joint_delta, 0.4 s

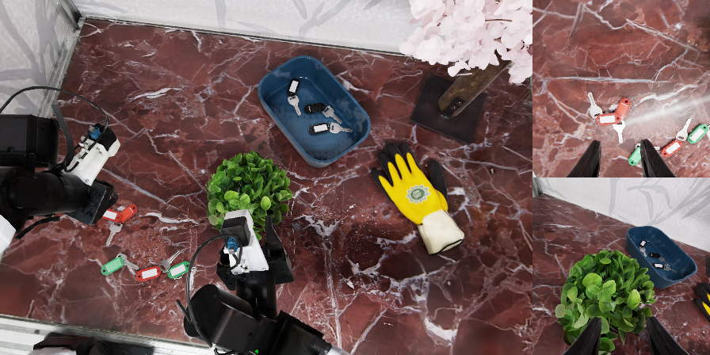R joints 72 97 62 -10 53 24, 258 43 174, 89 15 -42, 26 -94 22, 39. L joints 9 80 60 -56 7 24, 286 324 129, 26 -8 -96, -29 -96 0, 34. Camera 158 15 766, 30 4 -95, 14 -99 1

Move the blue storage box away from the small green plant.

R386457546454294352499 L500500500500500500501
